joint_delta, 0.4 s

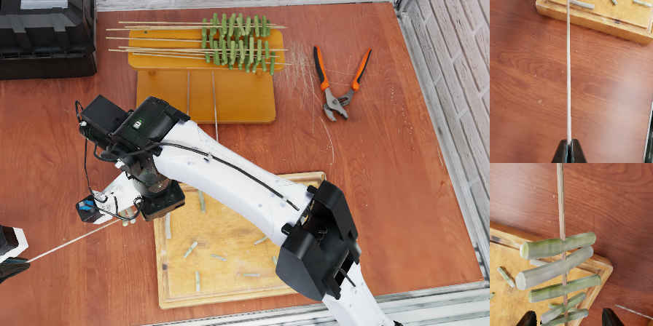R joints 54 130 123 -82 -1 -63, 261 60 118, -1 4 -100, 89 45 1, 47. L joints 35 61 34 -72 45 102, 157 266 105, 30 -64 -70, -90 -44 1, 1. Camera -4 -5 872, 40 -11 -91, -5 -99 10

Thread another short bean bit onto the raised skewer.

R489388374498506374501 L504505502500496509499
